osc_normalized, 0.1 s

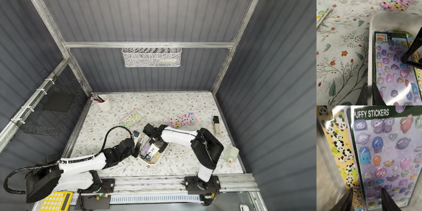R 204 -50 40, 10 7 -99, 61 78 11, 44. L 215 68 66, 61 -45 -65, -53 -85 10, 6. Camera -126 -47 876, 64 -1 -77, -2 -100 0

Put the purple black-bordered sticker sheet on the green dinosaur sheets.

[0.011, 0.016, 0.000, 0.005, 0.006, -0.037, 0.03, 0.000, 0.000, 0.000, 0.000, 0.000, 0.000, 1.00]
